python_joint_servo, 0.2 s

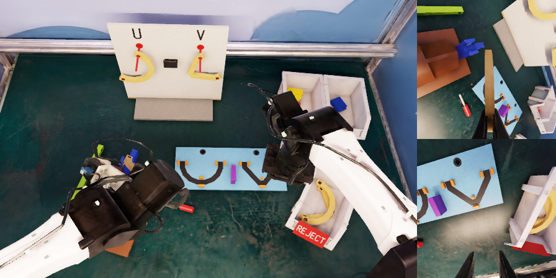R joints 22 95 83 -73 4 37, 294 -199 144, 8 -4 -100, -28 -96 1, 25. L joints -51 78 64 -45 -32 -102, 269 102 187, 67 0 -74, 64 -51 58, 8. Camera -2 -3 859, 48 -4 -88, -2 -100 3
right.servo_j([0.376, 1.665, 1.447, -1.268, 0.062, 0.649])
right.gripper.move(0.025)
left.servo_j([-0.898, 1.364, 1.124, -0.792, -0.551, -1.789])
left.gripper.move(0.008)

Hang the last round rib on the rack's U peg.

right.servo_j([0.432, 1.746, 1.534, -1.346, -0.004, 0.847])
right.gripper.move(0.026)
left.servo_j([-0.990, 1.376, 0.952, -0.408, -0.742, -1.811])
left.gripper.move(0.000)
